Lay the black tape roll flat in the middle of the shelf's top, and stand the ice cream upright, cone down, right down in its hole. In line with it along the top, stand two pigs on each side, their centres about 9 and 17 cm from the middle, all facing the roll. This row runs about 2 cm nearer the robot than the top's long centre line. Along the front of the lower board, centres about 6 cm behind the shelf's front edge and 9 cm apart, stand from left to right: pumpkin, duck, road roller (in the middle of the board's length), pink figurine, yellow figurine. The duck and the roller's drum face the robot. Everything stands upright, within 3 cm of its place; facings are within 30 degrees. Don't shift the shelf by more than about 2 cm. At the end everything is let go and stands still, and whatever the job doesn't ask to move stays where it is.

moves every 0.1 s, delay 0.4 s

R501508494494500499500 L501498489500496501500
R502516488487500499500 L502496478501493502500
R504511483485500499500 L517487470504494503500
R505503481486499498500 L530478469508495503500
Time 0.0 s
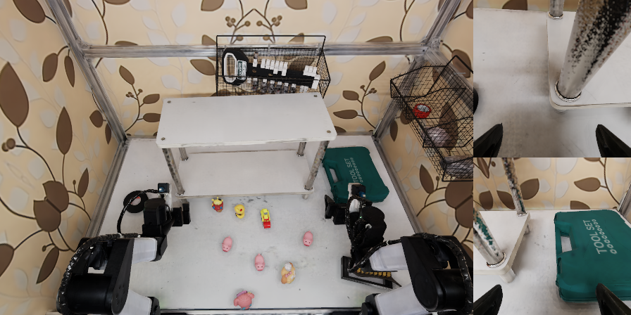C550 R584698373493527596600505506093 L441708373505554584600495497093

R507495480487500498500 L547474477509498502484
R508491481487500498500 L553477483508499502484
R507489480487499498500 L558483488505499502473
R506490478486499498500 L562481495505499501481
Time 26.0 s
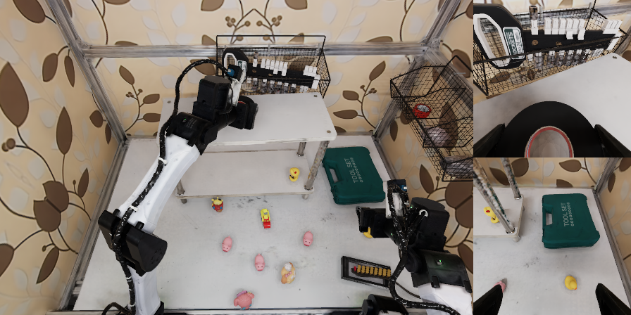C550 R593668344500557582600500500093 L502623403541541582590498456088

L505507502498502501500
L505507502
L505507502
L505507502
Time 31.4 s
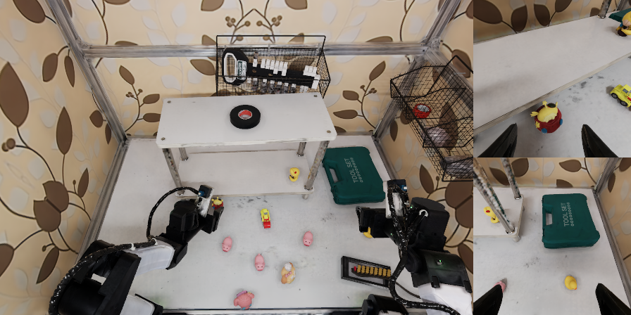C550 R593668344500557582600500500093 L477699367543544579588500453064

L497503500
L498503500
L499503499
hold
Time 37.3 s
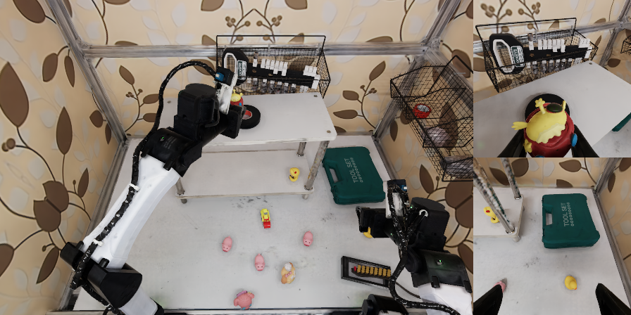C550 R593668344500557582600500500093 L498611386545530584588500453040

L500498499
L499497499
L499497499
L499497499
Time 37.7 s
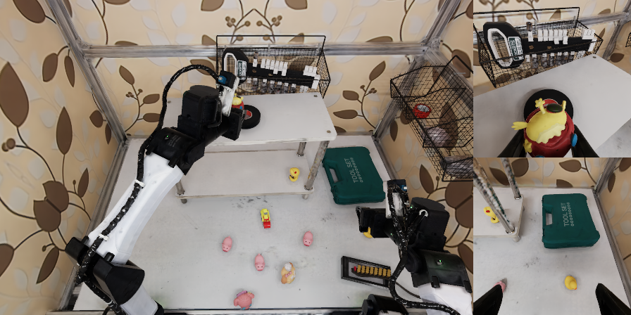C550 R593668344500557582600500500093 L498616388544535583588499453040

L499497499
L500497499
L500497499
L499497499
L499497499
L503500505500500501500
L506502511
L510506520500500502500
L514510527
L515512529499499503500
L514510528
L510504520
L506502513500500501500
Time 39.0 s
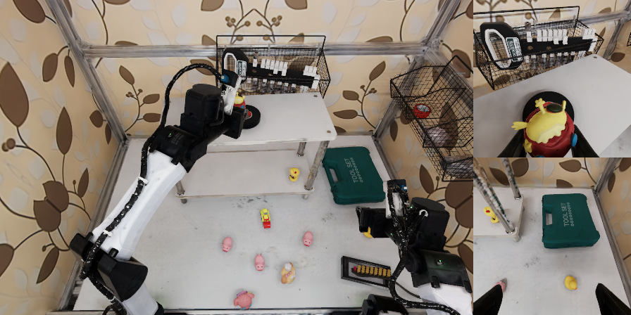C550 R593668344500557582600500500093 L500618392544535583588501453040

L503499507
L502497505
L501500504
L501503504
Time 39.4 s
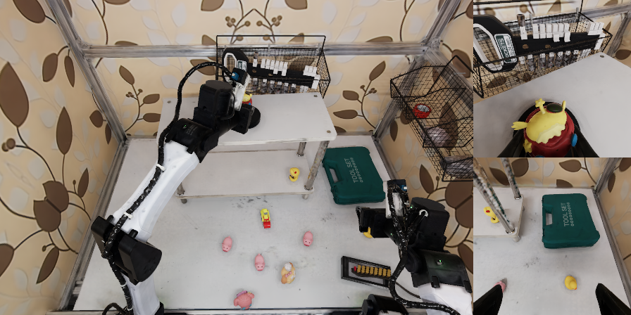C550 R593668344500557582600500500093 L504621398543537582588502453040

L501504504
L501504504
L501504503
L500503502
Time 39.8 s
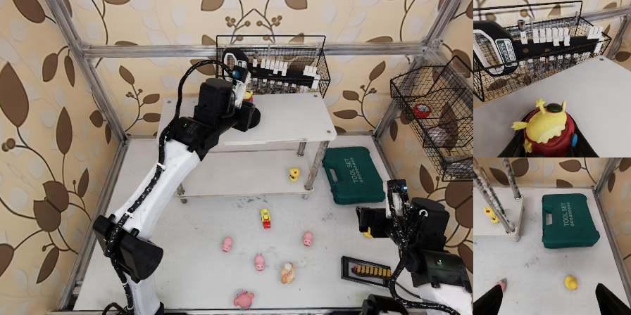C550 R593668344500557582600500500093 L504620399544536583588502453040

hold
hold
hold
hold
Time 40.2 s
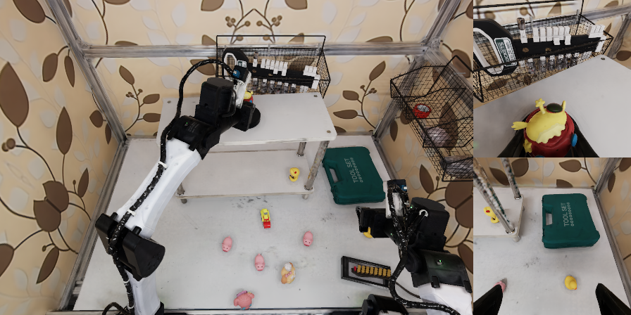C550 R593668344500557582600500500093 L504621400543537582588502453040

hold
L501504500499500501500
L501507500
L501510500498500501500
L501514500497500502500
L501516499497500502500
L500518498496500502500
L499518497496500502500
L498512495
L498508495
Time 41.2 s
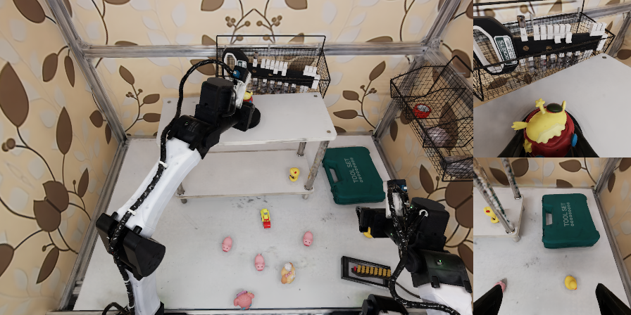C550 R593668344500557582600500500093 L504621400543538582588503453040

L498503495
L498496494
L498497494
L498497494
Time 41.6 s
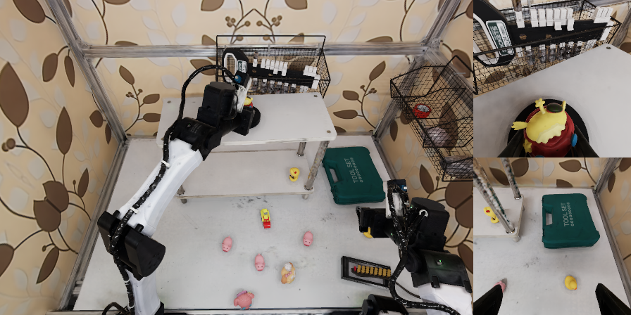C550 R593668344500557582600500500093 L504627400542542580588503453040

L498497494
L498497496
L499497497
L500497498
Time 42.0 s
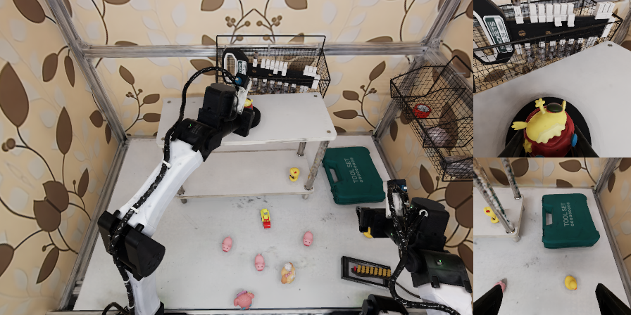C550 R593668344500557582600500500093 L504627400542542580588503453040

L500497499
L500497499
L500498500
L500498500
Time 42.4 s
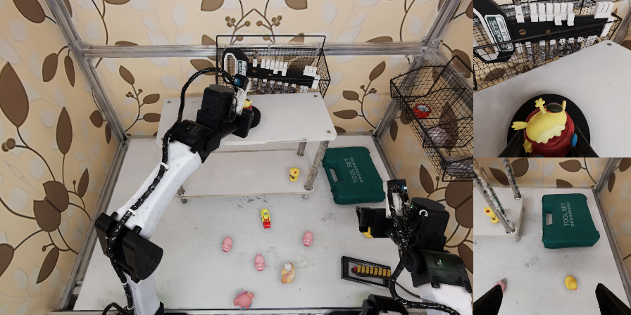C550 R593668344500557582600500500093 L504627399542542580588503453040

L500498500
L500498500
L500498500
L500498500
L500498500
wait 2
L500502500500500501500
L500505500499500501500
L500505500
L500505500
L500505500499500501514
L500505500
L499505500
L500505501499499501491
L500505501499499501495
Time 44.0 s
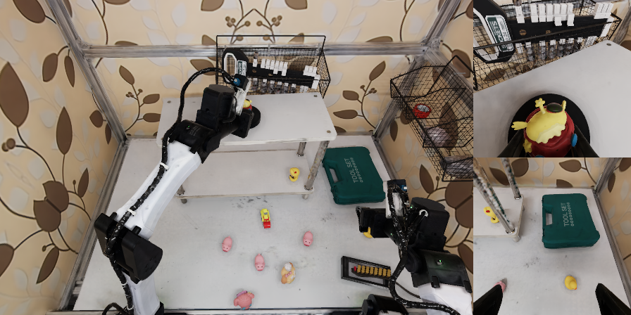C550 R593668344500557582600500500093 L504627399542542580588503453042

L500505501499500501494
L500504501
L500504501
L501503500
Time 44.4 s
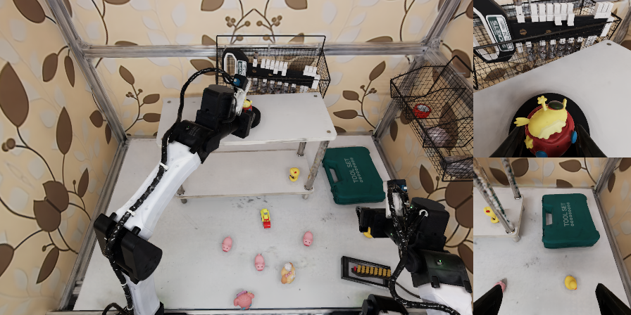C550 R593668344500557582600500500093 L503627398542542581588503453048

L501503500
L501503500
L501503501
L501503501
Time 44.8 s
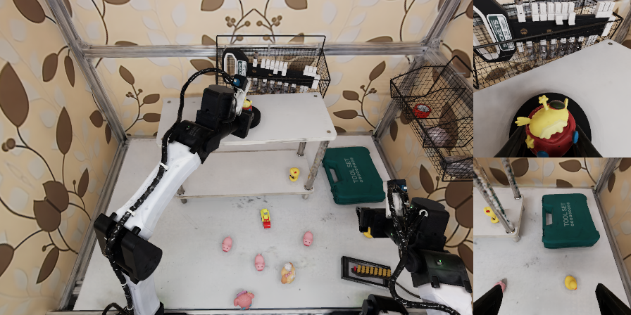C550 R593668344500557582600500500093 L503627399541543581588503453045

L501503500499500500518
L501503500499500500518
L501503500499500500510
L500503501
L500502501
L501502501
L501486501503500498500
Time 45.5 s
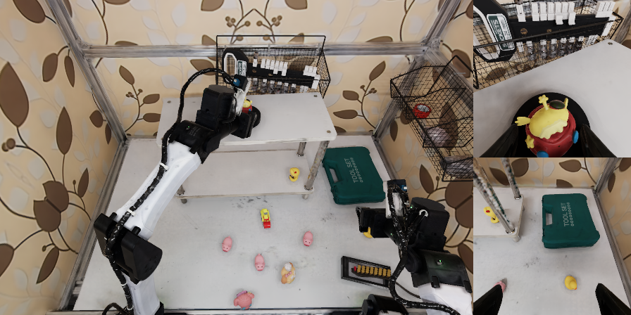C550 R593668344500557582600500500093 L503627399541543581588503453062

L501470501506500496500
L501453501510500494500
L501441501513500492500
L501460492510499494500
L502484484506498497500
L503504465503495498500
L501503447505493497500
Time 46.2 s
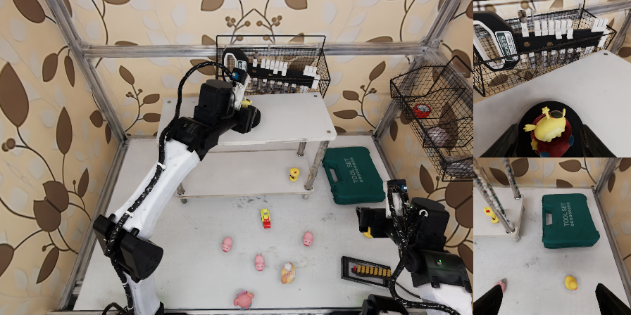C550 R593668344500557582600500500093 L503616398543534584588503453062

L502499434507493494500
L503494432508494492500
L507503438507495491500
L512516444504496492500
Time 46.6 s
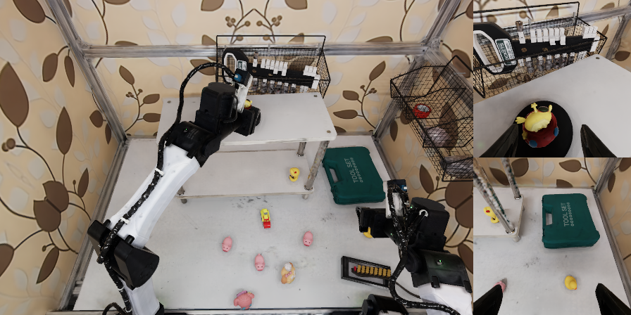C550 R593668344500557582600500500093 L506623389542538583588505453062

L515530450502497493500
L517536453501498493500
L516538456500498493500
L516536457500498491500
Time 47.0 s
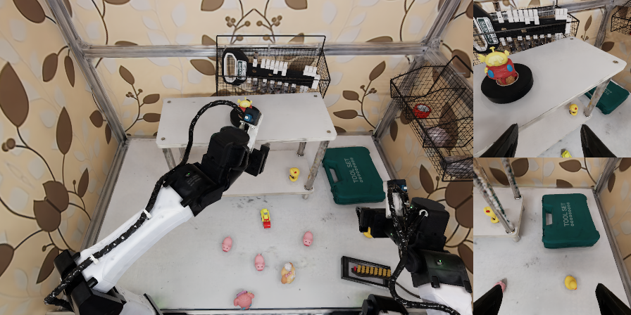C550 R593668344500557582600500500093 L511627367544534583587505452062

L515536459501499490500
L515538460500499490500
L513539461500499490500
L514538462500499489500
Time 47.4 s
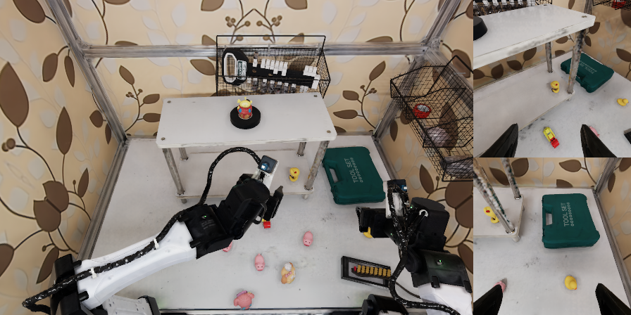C550 R593668344500557582600500500093 L519646348547539579585505447062

L513543462500499489500
L513548462499499491500
L512548464499499492500
L511543467499499493500
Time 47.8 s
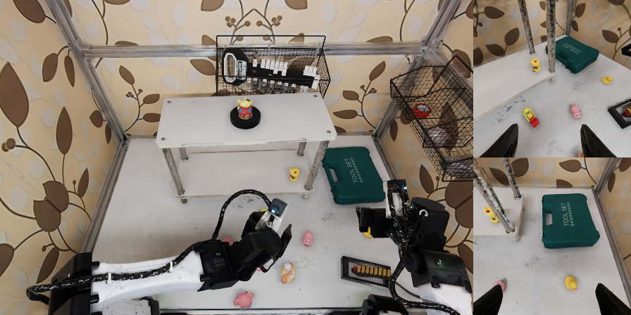C550 R593668344500557582600500500093 L525667330553540574581502441062

L509536475500500493500
L509532480500500494500
L505526492501499496500
L503523500501497499500
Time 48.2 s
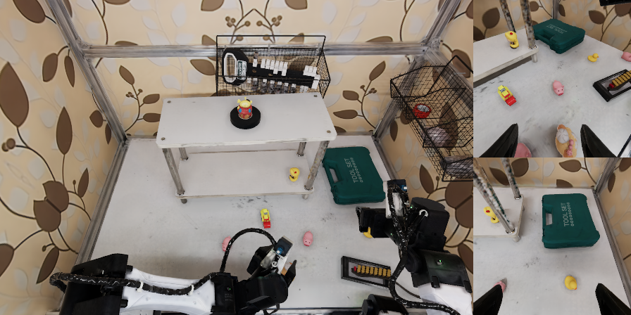C550 R593668344500557582600500500093 L530687315557542570577502436062

L501511505501496498500
L500502505501497497500
L499497504501497497500
L498497504501497497500
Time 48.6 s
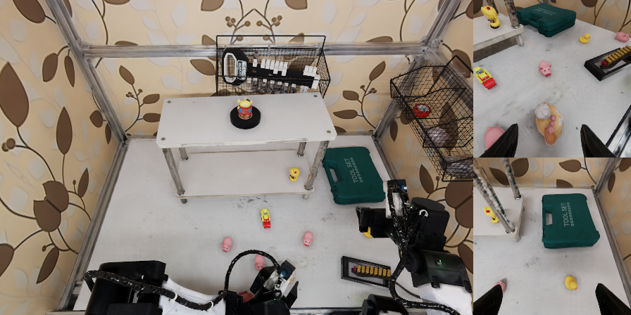C550 R593668344500557582600500500093 L531700309559544568575503433062

L498498504501497498500
L497498504501497498500
L497499504501497499500
L498500503
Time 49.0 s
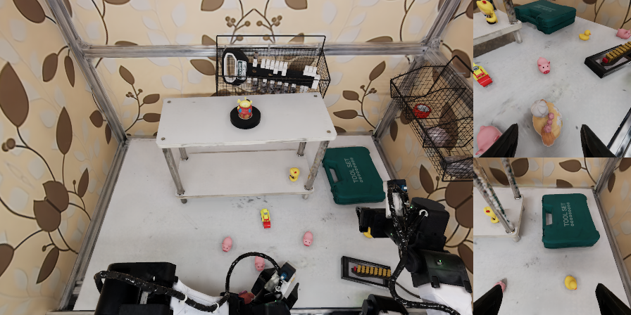C550 R593668344500557582600500500093 L532701309559543568575502434062

L499500502
hold
hold
hold
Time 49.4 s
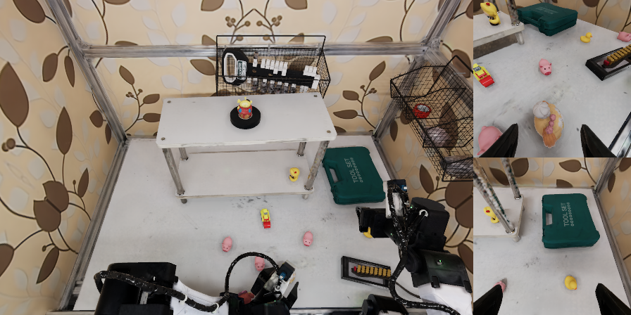C550 R593668344500557582600500500093 L532701310559542569576502435062

hold
hold
hold
hold
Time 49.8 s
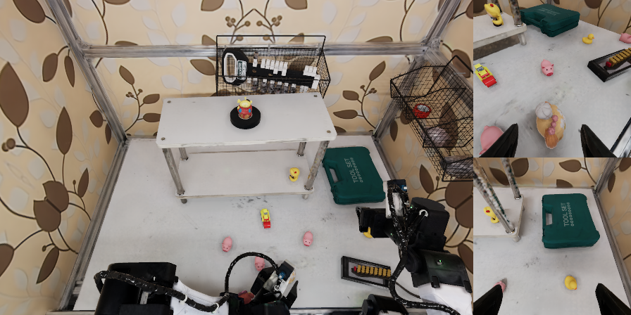C550 R593668344500557582600500500093 L531701310558542570577502436062

L510504503500502497500
L519509507500503493500
L520521512500502495500
L518526513500502497500
L515524510500502499500
L513520508500503500500
L512506503500503499495
L511495500500503497495
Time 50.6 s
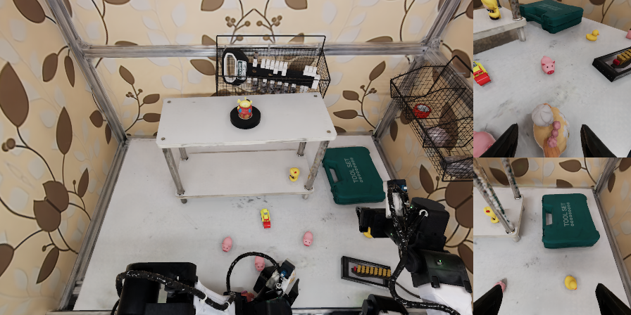C550 R593668344500557582600500500093 L534710314556542571578502437062

L510490498500503497491
L509491498500503497491
L509492498500503498491
L508492498500503498491
